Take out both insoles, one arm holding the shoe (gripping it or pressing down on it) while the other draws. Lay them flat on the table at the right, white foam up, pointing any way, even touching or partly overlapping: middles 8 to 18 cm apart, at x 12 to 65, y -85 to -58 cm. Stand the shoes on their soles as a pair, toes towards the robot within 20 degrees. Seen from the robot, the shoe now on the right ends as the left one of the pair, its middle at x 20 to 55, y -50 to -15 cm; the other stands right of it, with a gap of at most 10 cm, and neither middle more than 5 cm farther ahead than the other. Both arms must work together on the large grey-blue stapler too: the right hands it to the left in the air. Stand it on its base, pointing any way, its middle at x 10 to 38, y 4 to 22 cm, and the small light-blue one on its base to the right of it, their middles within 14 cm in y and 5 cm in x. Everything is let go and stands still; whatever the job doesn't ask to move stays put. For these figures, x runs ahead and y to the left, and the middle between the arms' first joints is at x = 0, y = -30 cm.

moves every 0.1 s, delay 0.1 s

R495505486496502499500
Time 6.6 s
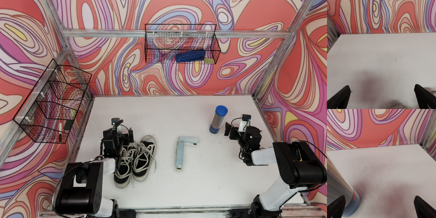C550 R596699391503530595600505495093 L444695380499537593600498502093

R491509473492504497500
R492508473492504497500
R488506473491505498500
R487510473489506499500
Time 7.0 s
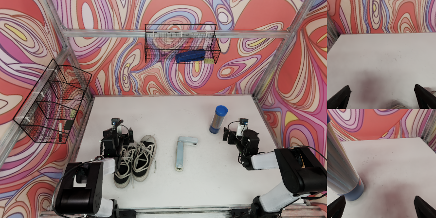C550 R593701385504537593600502495093 L444695380499537593600498502093

R487513475489506499500
R483514476488506500475
R479516478487507501475
R484511483490506501487
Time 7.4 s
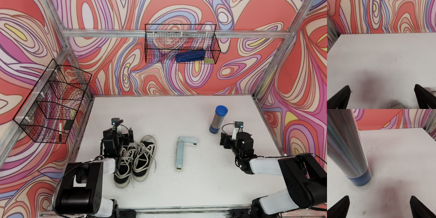C550 R586705378506546588600500493075 L444695380499537593600498502093

R480505487492506501500
R476500490493507502500
R478496493495506502500
R474495492495505502500
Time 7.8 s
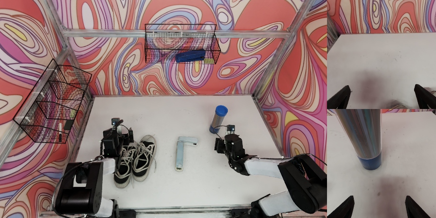C550 R577709372506556583600500493069 L444695380499537593600498502093

R475496490494507502500
R476496490495506501500
R472495488495505501500
R473499486494506499500
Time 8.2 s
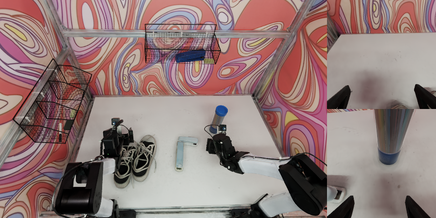C550 R566707370505560580600502492069 L444695380499537593600498502093

R474499486495506499500
R473497485496506499500
R475496483497506498500
R474495483497506498500
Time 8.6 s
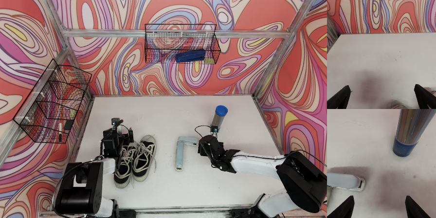C550 R555706365504564577600503492069 L444695380499537593600498502093

R473493481498505497500
R474492479499506497500
R475492478500506497500
R476492477501505496500
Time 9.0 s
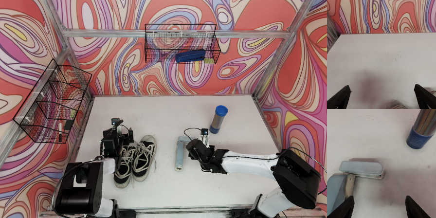C550 R542704359504566575600503493069 L444695380499537593600498502093

R477492476501505496500
R477491475502505496500
R477491473502504496500
R481492473503504496500
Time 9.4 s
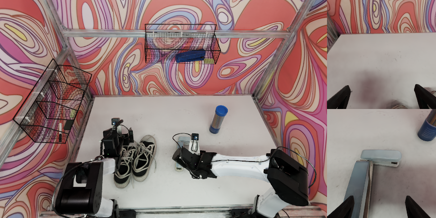C550 R530702350503566575600503493069 L444695380499537593600498502093

R486493475503504495500
R491494481503505495500
R495496485503505495500
R498498488503504495500
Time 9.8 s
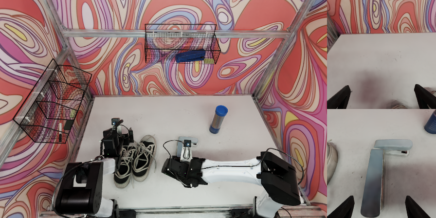C550 R522701342504567575600502493069 L444695380499537593600498502093

R500499489503503495500
R500499491503503495500
R500497493503503496500
R500496495503502496500
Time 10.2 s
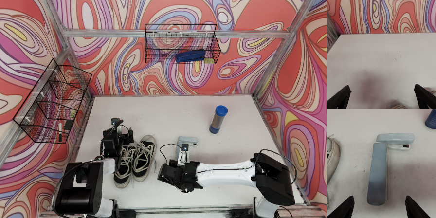C550 R520702338505567574600501492069 L444695380499537593600498502093

R501496495503502495500
R500497495503502495500
R500497495503501495500
R502497497504501496500
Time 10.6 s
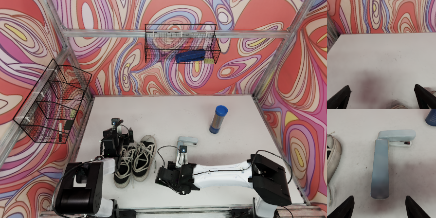C550 R518703336506567574600501491069 L444695380499537593600498502093

R504495500504501496500
R504495501504501496500
R504495502504501496500
R504495502504501496500
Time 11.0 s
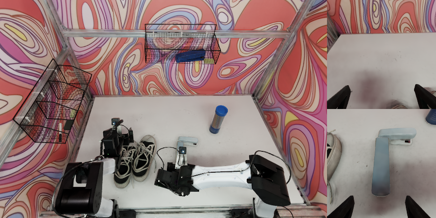C550 R518703335506567574600501491069 L444695380499537593600498502093

R504495502504501496500
R503496501503501496500
R503497501502500497500
R502498501
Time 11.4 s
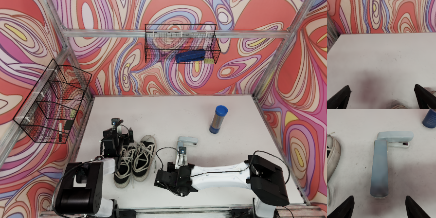C550 R518702335508565575600498490069 L444695380499537593600498502093

hold
hold
hold
hold
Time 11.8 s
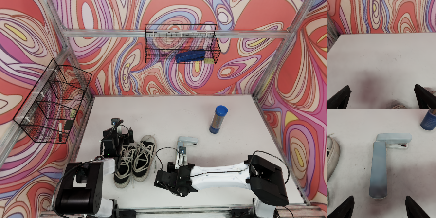C550 R519702335509564576599497490069 L444695380499537593600498502093

R499502514 L504490500500504500500
R498504529500501500500 L507481500500508500500
R497505527 L507479501500507500500
R496518524 L509465501502511500500
R493529517 L512460500502514501500
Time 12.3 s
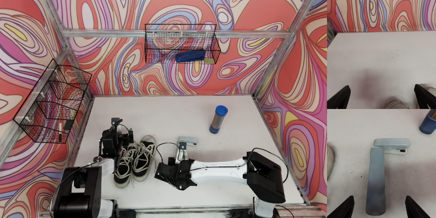C550 R520703342512564576599495488069 L445693379503539592600497498093

R492536509499498502500 L515456495501517502475
R496540505 L519455491500519503475
R497527503499499503500 L521461486498521503486
R496515502499499504500 L521466482497522503500
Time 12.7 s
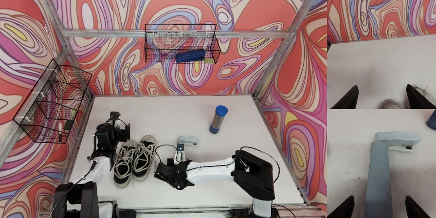C550 R519712344512564576599494489069 L448680378515537592599497485069

R496506502499500504500 L522471478495524504500
R497505502499500503500 L524473476495525505500
R499505501 L525474474495526505500
R499505501 L525477472496527505500
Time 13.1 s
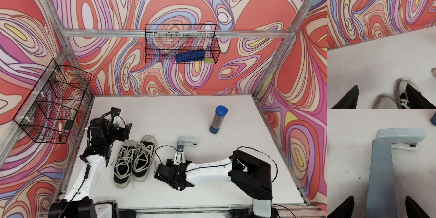C550 R518714345511563577599496489069 L453671374531541585594498466069

R500505500498500501460 L524480470496527504500
R501505499498500500460 L524482469496528504500
R501505499498499500460 L524484468496529504500
R501504498498499500468 L523485467497529503500
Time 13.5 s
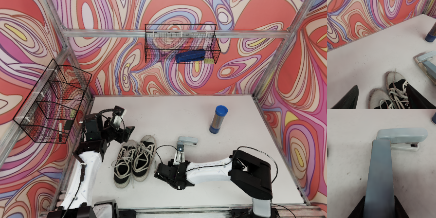C550 R518714345510563577599497489032 L459666367548547574584499446069

R500490499498499500469 L521492467496529503500
R499476499497499499469 L520499466495529502500
R492464503496494500490 L518505463495528502500
R486453506495490500490 L516509460496528502500
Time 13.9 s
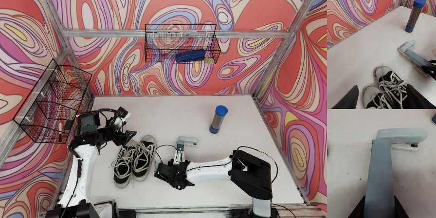C550 R518714345510565576599496490032 L463665360562553557569499427069

R477446512495483501490 L513512457497526503500
R469441518497478503490 L511513457497524503500
R467439521499475504490 L509506467499518501500
R467439521501473504490 L507498479501512499500
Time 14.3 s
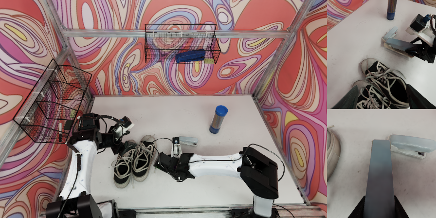C550 R514707347502573568600492506032 L465671349570560540552497414069

R467440520502471504490 L506494488502508497500
R467440520503470505490 L505492493502505497500
R469441519504470506490 L505491495501504496500
R471441518504470507490 L505491495501503496500
